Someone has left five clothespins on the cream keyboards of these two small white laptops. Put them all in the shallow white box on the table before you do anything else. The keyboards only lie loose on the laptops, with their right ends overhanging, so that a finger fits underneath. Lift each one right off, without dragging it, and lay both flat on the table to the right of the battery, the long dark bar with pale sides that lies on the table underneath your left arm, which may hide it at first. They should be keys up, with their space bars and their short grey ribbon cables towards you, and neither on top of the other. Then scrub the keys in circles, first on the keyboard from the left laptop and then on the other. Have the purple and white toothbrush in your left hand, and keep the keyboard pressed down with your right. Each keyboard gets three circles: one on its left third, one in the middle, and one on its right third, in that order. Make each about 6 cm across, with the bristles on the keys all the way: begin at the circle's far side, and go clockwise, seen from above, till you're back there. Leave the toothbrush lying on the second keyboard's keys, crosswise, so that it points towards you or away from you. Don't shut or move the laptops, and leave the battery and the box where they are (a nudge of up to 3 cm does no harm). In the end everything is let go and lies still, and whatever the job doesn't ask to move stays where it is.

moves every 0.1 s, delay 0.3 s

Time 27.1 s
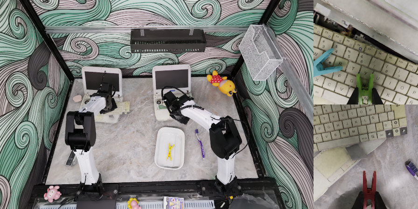C558 R541725368525593528584494445015 L431737392484593534590500543017

R477491467502478506490 L499497494
R477491467502478506490 L499485496499500500490
R477493466501478506490 L499473497500500500490
R477494466501478506490 L499463499
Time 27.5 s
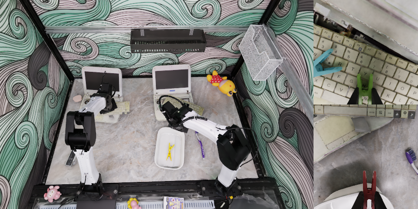C558 R537724356518593532594494465014 L431738392484593534590500543017

R479505472501482505490 L499465499
R481515477501485505490 L499466503504499500490
R485525488500491505490 L500472502504500500490
R486530495501495506490 L500475502504500500490
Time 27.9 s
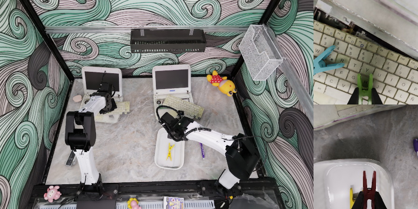C558 R533725344510593535599495487014 L431736391484594531590501543017

R486531502501497507490 L499476502504499500490
R485535503501498507490 L499475503505499500490
R485524502500498506490 L500477504505500500490
R485511503501498506490 L500483505504500500490
